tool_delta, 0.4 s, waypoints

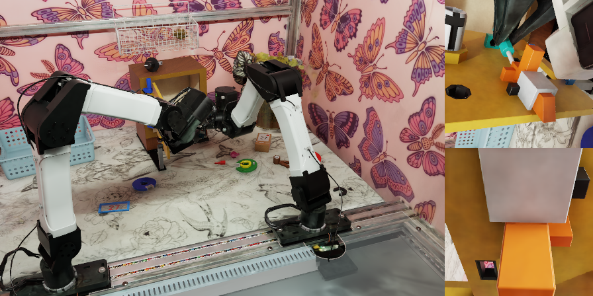R -161 560 1115, -100 2 -5, -2 -100 0, 12. L -149 522 975, -30 46 83, 44 84 -31, 3. Camera 715, 0 51 86, 100 0 0

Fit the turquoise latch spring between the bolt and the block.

R511499501500503499488 L500500500500500500499
